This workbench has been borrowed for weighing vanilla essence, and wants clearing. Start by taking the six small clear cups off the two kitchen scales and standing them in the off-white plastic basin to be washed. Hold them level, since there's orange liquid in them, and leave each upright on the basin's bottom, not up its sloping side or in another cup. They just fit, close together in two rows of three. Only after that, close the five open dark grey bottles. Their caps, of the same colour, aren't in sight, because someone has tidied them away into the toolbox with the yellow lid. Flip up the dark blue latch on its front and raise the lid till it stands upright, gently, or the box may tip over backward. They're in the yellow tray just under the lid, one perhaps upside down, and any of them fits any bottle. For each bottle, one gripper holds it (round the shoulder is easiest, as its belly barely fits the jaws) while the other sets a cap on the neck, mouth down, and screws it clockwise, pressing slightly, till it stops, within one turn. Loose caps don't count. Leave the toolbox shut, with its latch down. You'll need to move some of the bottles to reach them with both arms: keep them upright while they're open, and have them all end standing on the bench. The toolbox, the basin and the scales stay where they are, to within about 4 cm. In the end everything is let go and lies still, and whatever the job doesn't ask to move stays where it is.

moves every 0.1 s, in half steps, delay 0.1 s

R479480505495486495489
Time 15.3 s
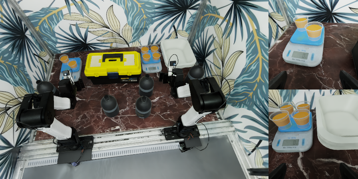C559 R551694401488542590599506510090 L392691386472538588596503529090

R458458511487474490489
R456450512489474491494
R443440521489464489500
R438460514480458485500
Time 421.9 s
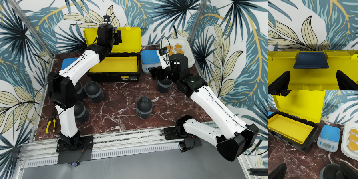C559 R527646375460547579589500545089 L461634433500528596600499500079

L495494526
L492496527
L490498527
L490498527
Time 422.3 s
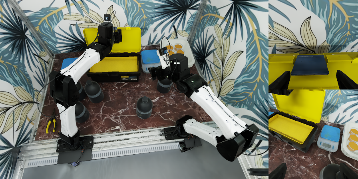C559 R527646375460547579589500545089 L462635436501528596600499500079

L491496521
L492494515
L491492511
L491490509
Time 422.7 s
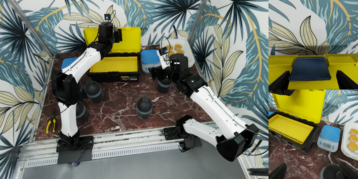C559 R527646375460547579589500545089 L462635437501528596600499500079

L491492509
L491492509
L493492509
L495496505
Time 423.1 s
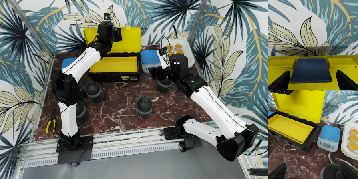C559 R527646375460547579589500545089 L461634438500527596600498500079

hold
hold
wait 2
L500502500500500502495
L500502500500500502495
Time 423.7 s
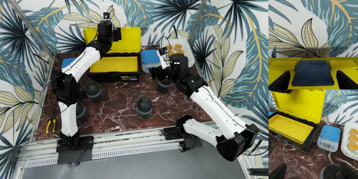C559 R527646375460547579589500545089 L461634439500527596600498500078

L500502500500500500492
L500502500500500500492
L500502500500500500492
L500502500500500500492
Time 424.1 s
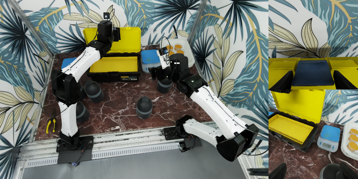C559 R527646375460547579589500545089 L461634439500527596600499500066

L500502500500500500492
L500502500500500500492
L502502500500500500492
L502502500500500500495
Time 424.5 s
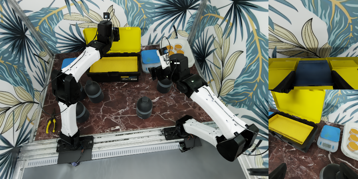C559 R527646375460547579589500545089 L460634439500527596600499500060

L502502500500500500495
L505496474500500500506
L508492451
L504490422494500499500
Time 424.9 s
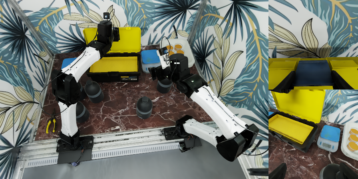C559 R527646375460547579589500545089 L460634438500526597600499500060

L499488399488500500500
L500488405486500498500
L499494403476500497500
L499498401468500498500
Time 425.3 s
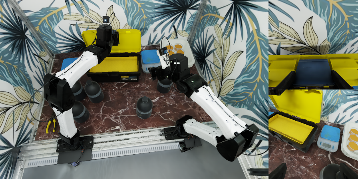C559 R527646375460547579589500545089 L461632426499529596600500501060

L497502399466500498500
L498512389460500497500
L497520385458500497500
L498522393458500497500
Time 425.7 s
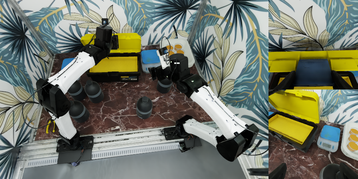C559 R527646375460547579589500545089 L461633414499543590600500501060

L498534395458500497500
L498542395458500497500
L496548393458500497500
L497556399460500497500
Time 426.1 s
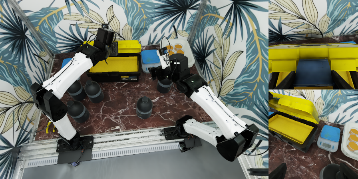C559 R527646375460547579589500545089 L461638403499558581600500501060

L496560405464500497500
L496562411466500498500
L497560415468500498500
L497568417464502497500
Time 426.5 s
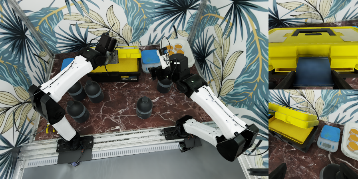C559 R527646375460547579589500545089 L461648393499570572600500502060

L496576419464502497500
L496580421462502499500
L495580431464502499500
L494570441466502500500
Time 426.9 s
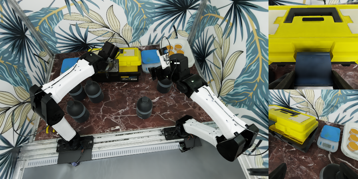C559 R527646375460547579589500545089 L461660386499579561600499502060

L493564447470502500500
L492560453470500498500
L494558455474500499500
L495554459476500499500
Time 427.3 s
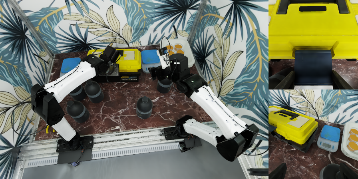C559 R527646375460547579589500545089 L461666383500583556600499502060

L497550459478502499500
L497544463480502499500
L498540466482502500500
L498540466482502500500
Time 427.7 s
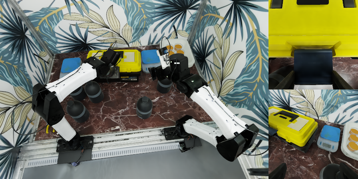C559 R527646375460547579589500545089 L461671382500585553600499502060

L498540466484502500500
L496536467484500500500
L496530469484500500500
L496522471486500500500
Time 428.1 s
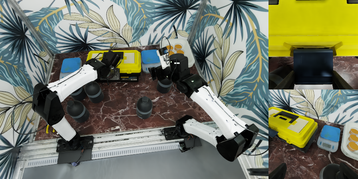C559 R527646375460547579589500545089 L461673381500585552600499501060

L496520471486500500500
L496520471486500500500
L496520471486500500500
L496518471486500500500
L495516473486500500500
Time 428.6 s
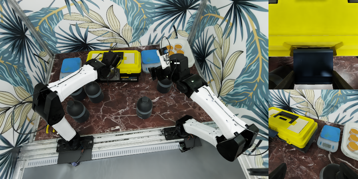C559 R527646375460547579589500545089 L461674381500586551600499501060

L495512479488500500500
L494508483492500501500
L495504489
L497500496
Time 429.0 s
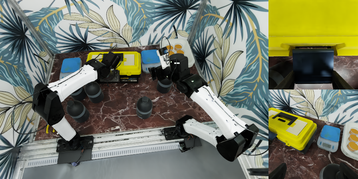C559 R527646375460547579589500545089 L461676379501588547600499501060

L495500495
L497500496
L496500497
L496500497
L497500496
L497500496
L496500497
L496500497
L496500497
L500500500512500502490
L504500503526500501490
L503504506540500501490
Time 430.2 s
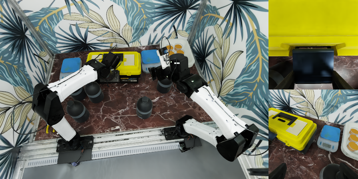C559 R527646375460547579589500545089 L461676378501587550600499501060

L504508515550498501490
L507508525558498502490
L508508531560498502490
L507508535562498502490
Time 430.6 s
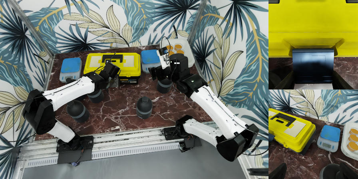C559 R527646375460547579589500545089 L460678376500573569600498501060

L507508535562498502490
L507506537563498500490
L507504537563498500490
L507502537563498500490
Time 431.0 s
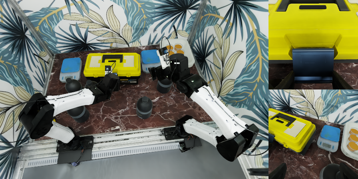C559 R527646375460547579589500545089 L460680378500551586600498501060

L511500538564498500490
L511498536563498500490
L508494531561500500490
L503492527554500501490
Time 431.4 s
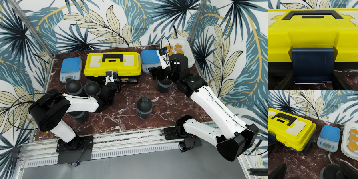C559 R527646375460547579589500545089 L461682381499525597600499502060

L499490522550500501490
L500488516536500499490
L499486510522502499490
L497486506512502500490
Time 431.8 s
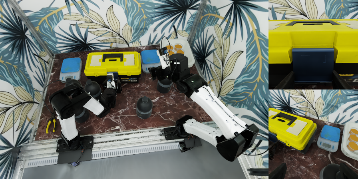C559 R527646375460547579589500545089 L461682383498508600600499502060

L497488504510502499490
L497490504508500499490
L499490504508500499490
L499490504508500499490
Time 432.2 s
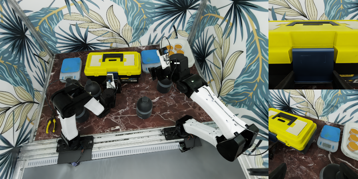C559 R527646375460547579589500545089 L461682383499508600600499501060

L499488504508500499490
L500488502506500499490
L500490502
L500490502
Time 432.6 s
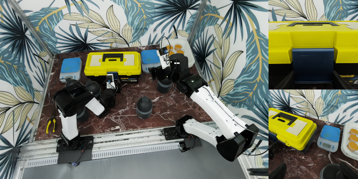C559 R527646375460547579589500545089 L461682383499506600600499501060

L500490502
L500490500
L500490500
R476510513489496492492 L500490500502500500515
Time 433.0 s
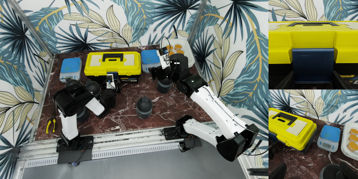C559 R527646375460547579589500545089 L461682383499506600600499501060

R450520526478492485492 L500490500502498500515
R454514526479492487484 L500490502502498498511
R451528532472494482484 L496488501503496492500
R456536529469496478484 L496488501503496490500
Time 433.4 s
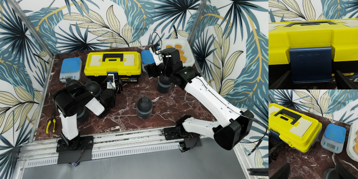C559 R520648379459556572587500550073 L462683383501506600600503499073

R463512521478496485484 L496488501503496490500
R456520525476496483484 L498488502503496492500
R456532525469496478484 L498488502503496492500
R463524521474496482484 L498490502503498494500
